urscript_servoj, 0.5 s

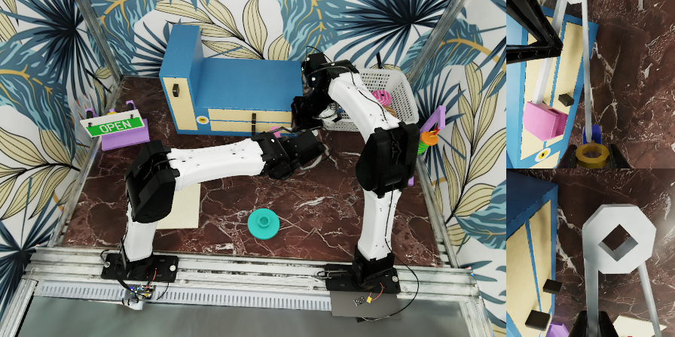R joints 20 118 113 -74 -15 96, 400 -112 152, 8 31 -95, -96 -25 -16, 7. L joints -64 112 95 -47 -40 20, 306 -58 160, 72 -1 -70, -67 -28 -69, 22. Camera -173 6 848, 52 0 -86, 4 -100 2
servoj([0.3494, 2.0576, 1.9787, -1.2845, -0.2645, 1.6672]) # right
rq_move(236) # right
servoj([-1.1146, 1.9490, 1.6533, -0.8171, -0.7015, 0.3488]) # left
rq_move(193) # left

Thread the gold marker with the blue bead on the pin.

rq_move(255) # right
servoj([-1.1107, 1.9721, 1.6762, -0.8386, -0.7154, 0.3415]) # left
rq_move(255) # left
